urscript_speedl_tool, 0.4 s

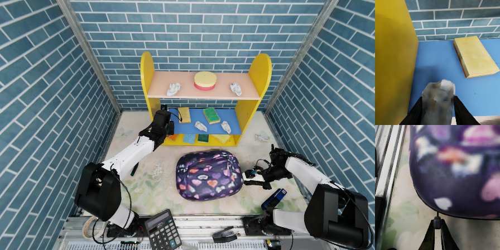R 304 721 230, -62 78 -5, -8 0 100, 9. L -110 603 508, 2 58 82, 100 1 -4, 45. Camera 798, 1 77 64, 100 -1 0

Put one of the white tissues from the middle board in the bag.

speedl(in_tool([-0.006, 0.001, -0.004, 0.00, 0.00, 0.01]), a=5) # right
rq_move(194) # right
speedl(in_tool([0.019, -0.010, -0.065, 0.00, 0.05, -0.01]), a=5) # left
rq_move(145) # left
